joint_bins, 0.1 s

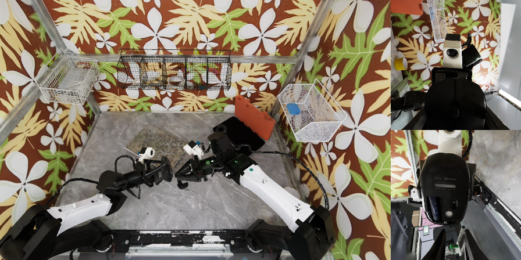R joints 34 71 58 -25 -63 52, 166 -5 273, -21 94 -29, 11 -27 -96, 23. L joints -32 68 17 72 41 -105, 199 46 275, 24 -94 26, -5 26 97, 57. Camera -118 -57 882, 63 -1 -78, 0 -100 1

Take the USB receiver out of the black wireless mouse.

128 128 128 128 128 128 62 128 128 128 128 128 128 82
